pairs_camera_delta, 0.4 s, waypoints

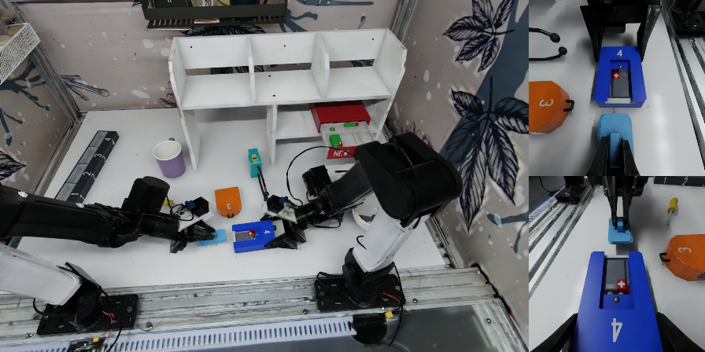R 9 149 778, -87 41 28, -15 -75 64, 70. L -139 147 752, 80 27 53, 17 75 -64, 8. Camera 712, -1 -65 -76

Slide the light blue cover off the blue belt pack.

R: position x=+0 y=+0 z=+0 rotation rx=-0.5 ry=+0.5 rz=-0.2 grip=-41 | L: position x=-3 y=+6 z=-2 rotation rx=-1.1 ry=+0.3 rz=+1.1 grip=-8
